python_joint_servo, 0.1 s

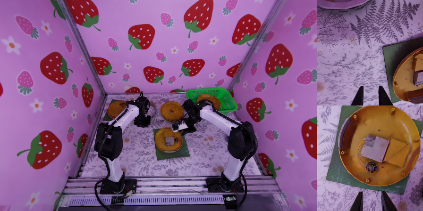R joints 29 106 87 -68 -24 -82, 283 -80 117, -14 37 -92, 94 35 0, 25. L joints -19 106 86 -63 8 -14, 342 162 101, 6 -16 -98, -11 -98 16, 21. Camera -118 77 874, 64 -1 -77, -1 -100 0
right.servo_j([0.512, 1.849, 1.513, -1.193, -0.413, -1.426])
right.gripper.move(0.025)
left.servo_j([-0.333, 1.850, 1.496, -1.106, 0.132, -0.237])
left.gripper.move(0.021)

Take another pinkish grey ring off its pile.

right.servo_j([0.569, 1.789, 1.510, -1.175, -0.436, -1.494])
right.gripper.move(0.026)
left.servo_j([-0.263, 1.886, 1.541, -1.041, 0.134, -0.406])
